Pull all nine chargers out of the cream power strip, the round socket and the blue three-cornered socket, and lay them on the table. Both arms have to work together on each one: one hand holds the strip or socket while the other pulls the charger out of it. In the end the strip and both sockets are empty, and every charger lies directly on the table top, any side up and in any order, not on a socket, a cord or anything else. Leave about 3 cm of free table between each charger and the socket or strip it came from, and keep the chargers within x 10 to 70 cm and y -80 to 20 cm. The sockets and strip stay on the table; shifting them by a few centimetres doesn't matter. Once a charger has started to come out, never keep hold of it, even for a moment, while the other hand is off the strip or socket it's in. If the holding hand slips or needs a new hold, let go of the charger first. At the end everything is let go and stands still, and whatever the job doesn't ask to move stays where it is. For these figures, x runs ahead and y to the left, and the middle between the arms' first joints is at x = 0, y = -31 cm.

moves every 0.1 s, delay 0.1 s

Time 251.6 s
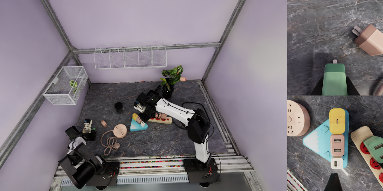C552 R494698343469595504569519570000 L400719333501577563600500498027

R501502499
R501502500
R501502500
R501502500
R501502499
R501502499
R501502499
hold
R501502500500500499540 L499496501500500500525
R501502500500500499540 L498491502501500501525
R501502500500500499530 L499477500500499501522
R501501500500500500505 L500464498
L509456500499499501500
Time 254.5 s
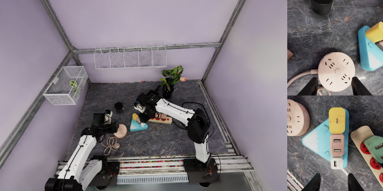C552 R494698343470595504569519570043 L444701335525583550597476492051

L533484510497496488500
L535485509496497487500
L532486509496497486500
L532485510497497485500
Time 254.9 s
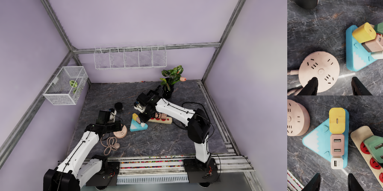C552 R494698343470595504569519570043 L453700335533584544594465495051

L530485510497498484500
L530484510497498484500
L529484510497499484500
L528485509498499485500
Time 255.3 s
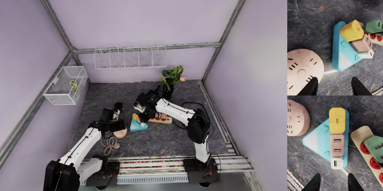C552 R494698343470595504569519570043 L462700335544582537588453499051

L526485510498500485500
L525486510498500485500
L523486510498500485500
L523485510498500485500
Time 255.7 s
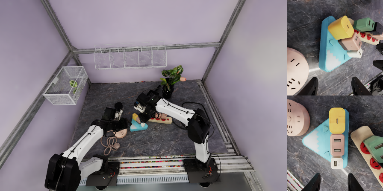C552 R494698343470595504569519570043 L468700336555578531581442503051

L523485510498500485500
L522486511498500486500
L522486511499500486500
L522487511499501486500
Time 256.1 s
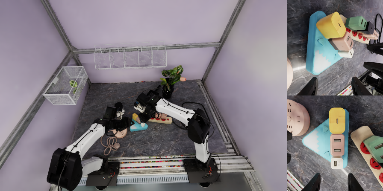C552 R494698343470595504569519570043 L473700336564572526573432507051

L522488510499501486500
L522490509499501487500
L521493508499501488500
L520496506499501488500
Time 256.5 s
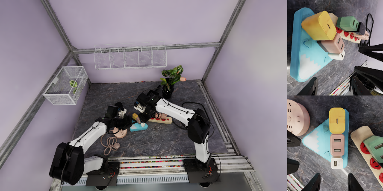C552 R494698343470595504569519570043 L478699338572565523565424509051

L515498504499500491500
L510500503499500494500
L508500503499500496500
L506503502498500497500
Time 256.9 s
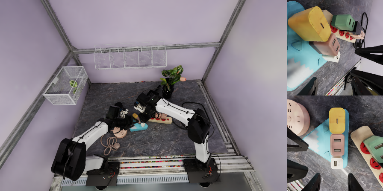C552 R494698343470595504569519570043 L481700339577560521559420511051

L505505500497499497500
L504506499497499497500
L504504500498499498500
L503501502
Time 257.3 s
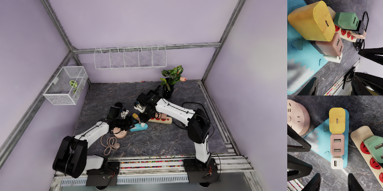C552 R494698343470595504569519570043 L482702338578559519558420514051

L503498503
L503497503
L504498502
L503498502
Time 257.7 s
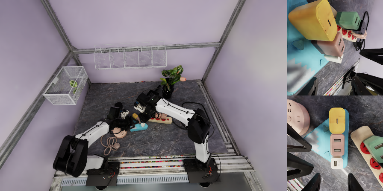C552 R494698343470595504569519570043 L482703338578559519557419515051

L503498502
L502499501
hold
hold
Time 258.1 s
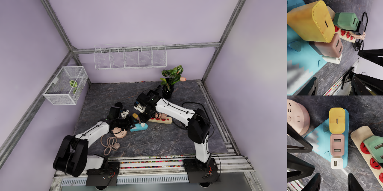C552 R494698343470595504569519570043 L482702338579558520556419515051

hold
hold
R494498506501500500506 L498502504501500499460
R488495513501500501506 L496503508501501499460
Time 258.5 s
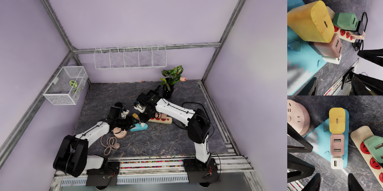C552 R494698343470595504569519570044 L483702339579558520556419515041

R484497517 L494505510501501499469
R483504518 L493505511502501499489
R488517514 L493502513504502499500
R492522511497499497500 L493500514505502499500
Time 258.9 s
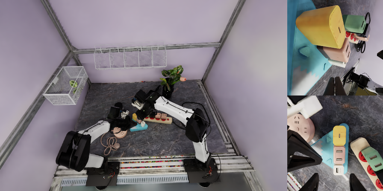C552 R489694348466594507568519571048 L481706340579559518556419517000

R493524509497499497500 L493500514505502499500
R494525508498499497500 L493500514505502499500
R493525506 L495502513505502499500
R492525506 L495503513506502499500
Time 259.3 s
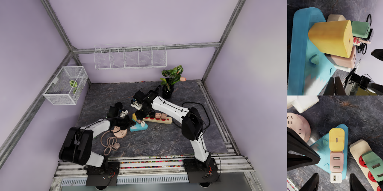C552 R488699349468595505568519571048 L479709342579559518556419517000

R493525504 L497505511506501499500
R494527502 L498506510506501499500
R496531500 L498508506504501500500
R496531500 L497511501
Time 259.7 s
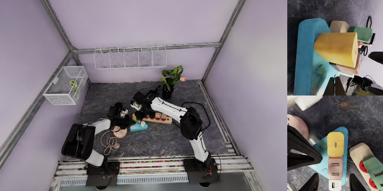C552 R487702350468594506567518571048 L479711345579558519556419514000

R495531500 L495512497499500502500
R495529500 L494511496498499502500
R495527499 L494508497498499503500
R496526498 L494508497498499503500
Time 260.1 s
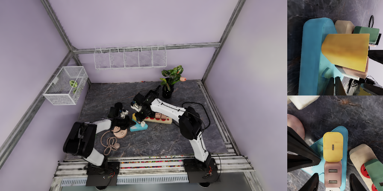C552 R487706350468594506567518572048 L479714344579559518557419515000

R497525496497500498500 L494508498498499503500
R497526495497500498500 L493508497498499503500
R497524495497500497500 L493509497498499503500
R497522496497500497500 L493509497498499503500
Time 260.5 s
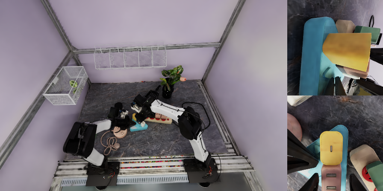C552 R487709350468594506567518572048 L478714344579559518557419515000

R497519497497500498500 L493509497498499503500
R497518498497500498500 L493509497498499503500
R498518498497501498500 L493509497498499503500
R498518497497501498500 L493509497498499504500
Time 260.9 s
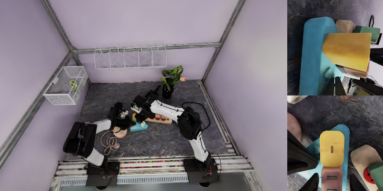C552 R487710350468595506567518572048 L478714344579558518557419515000

R499515497497500498500 L494509497497499504500
R499509497 L495508496497499503500
R499503498 L495508497497498503500
L496507497497498503500
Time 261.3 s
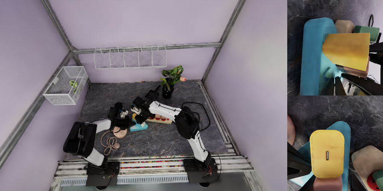C552 R487714349470595504568518571048 L478714344579558518556419513000

R499498499 L496507497497498503500
R499498499 L496507497497498503500
L496507497497498503500
L496507497497498503500
L496507497497498503500
L496507497497498503500
L496507497497498503500
L496507497497498503500
L496507497497498503500
R498499500501500500460 L490519491492497508500
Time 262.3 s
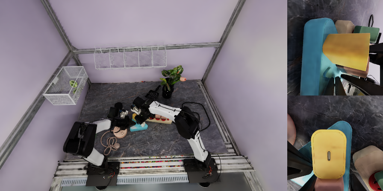C552 R487714349470595503567519571048 L478714344579558518556418513000

R496500500501500500460 L483532484488495513500
R496500501501501500470 L482534483487494514500
R498500502501501499475 L479539480485494516500
R498500502501501499475 L476544476483493519500
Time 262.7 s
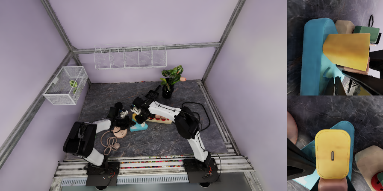C552 R486714348469595503567520571026 L478714344579558518556419513000

R492487509505500503475 L476543476483493519500
R487475515508501507490 L476543477483493518500
R482462521512501511490 L477541478483493518500
R481460523512501512490 L477541478483493518500
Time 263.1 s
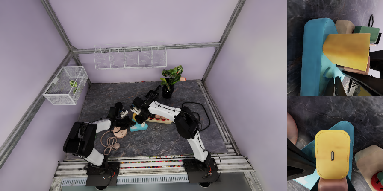C552 R486714348470595503568519571026 L478714344579558518556419513000

R480449526514501513490 L477541478484493518500
R480439528515501515490 L477542477483493518500
R480439528515501515490 L477541478483493518500
R481445527514501515490 L477541478484493518500
R483456523513501513490 L478540477484494518500
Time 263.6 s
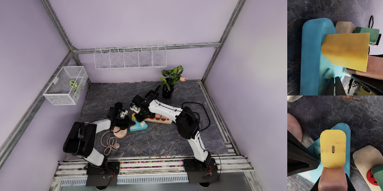C552 R485709349469595504568519571026 L478714345579558519557419514000

R487464520511500510490 L483534481486495515500
R488466518509500509490 L486529484489496512500
R490468517509500508490 L489525486490497510500
R491471515508500508490 L490523487491497509500
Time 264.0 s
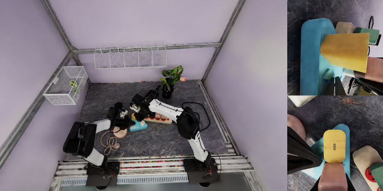C552 R485707349469595505568519571026 L477714345579558519557419514000

R492475514507500507490 L492521488492498508500
R492476514507500507490 L492520489492498508500
R492476514507500507490 L494518490493498507500
R492478514507500507490 L495515491494498506500
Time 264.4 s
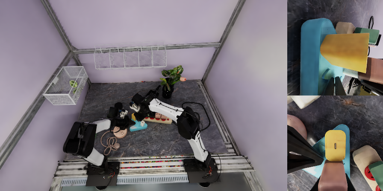C552 R485706349469595505568519571026 L477714345579558519557419514000

R492478514508500507490 L496513492495499505500
R492478514508500507490 L497510494496499504500
R492478514507500507490 L498509494496499503500
R492478514507500507490 L498510494496499503500
R492479514507500507490 L498510494496499503500
R493481512507500506490 L498510494496500503500
R495487509505500504490 L499510493496500503500
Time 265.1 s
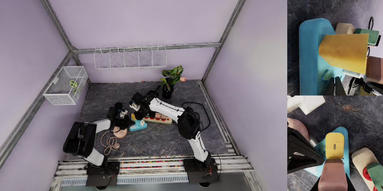C552 R484702352465593508567519572026 L477714345579558520557419514000

L499510492496500503500
R504508497498500497490 L499510492496500503500
R509514492496500495490 L499510492496500503500
R509514491495500494490 L499510492496500503500
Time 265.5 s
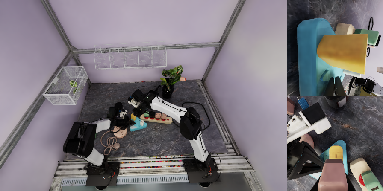C552 R481697355458590514566519573026 L477714345579558520557419514000

R509514491495500494490 L499510492496500503500
R508513492496500495490 L499510492496500503500
R506512495497500496490 L499510492496500503500
R503510496498500497490 L499510492496500503500
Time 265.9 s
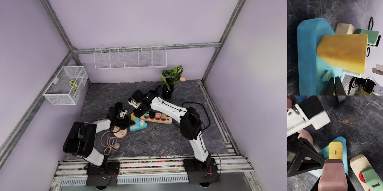C552 R482698354461591512566519573026 L477714345579558520557419514000

R501506498 L499510492496500503500
R500505499 L499510492496500503500
R500504500 L499510492496500503500
R499504500 L499510492496500503500
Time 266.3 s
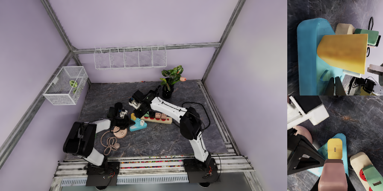C552 R483699353462592511566519572026 L477714345579558520557419514000

R499503501 L499510492496500503500
R499503501 L499510492496500503500
R499503501 L499510492496500503500
R499502501 L499510492496500503500
L499510492496500503500
L499510492496500503500
L499510492496500503500
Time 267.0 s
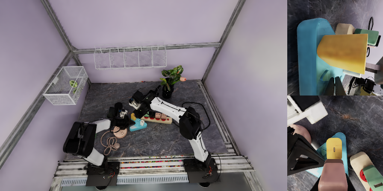C552 R483700353463592510567519572026 L477714345579558520557419514000

L499510492496500503500
L499510492496500503500
L499510492496500503500
L499510492496500503500
L499510492496500503500
L499510492496500503500
R494490513503499504490 L499510492496500503500
R489481525506498507490 L499510492496500503500
R487483538508498508490 L499510492496500503500
R484485551511498511490 L499510492496500503500
R486488543510498510490 L499510492495500503500
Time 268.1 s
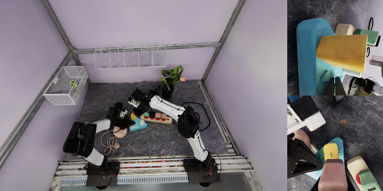C552 R481698359460591513565518574026 L477714345579558520557419514000

R490498534508497508490 L499510492495500503500
R488501530507495508490 L499510492495500503500
R486504531507494509490 L499510492495500503500
R486506532508494509490 L499510492496500503500
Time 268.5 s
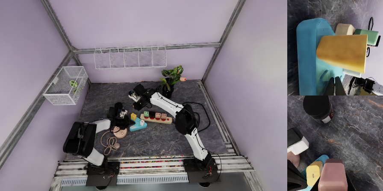C552 R479699371455587520564516575026 L477714345579558520557419514000

R490505532509495509490 L499510492496500503500
R490502532510495510490 L499510492495500503500
R487499529511494511490 L499510492495500503500
R486499527511494512490 L499510492495500503500
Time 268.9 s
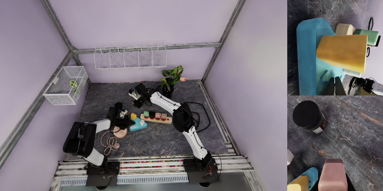C552 R478703381449582525561513578026 L477714345579558520557419514000

R488502523511494512490 L499510492495500503500
R490505520511494511490 L499510492495500503500
R491508517510494510490 L499510492495500503500
R490505517511494511490 L499510492496500503500
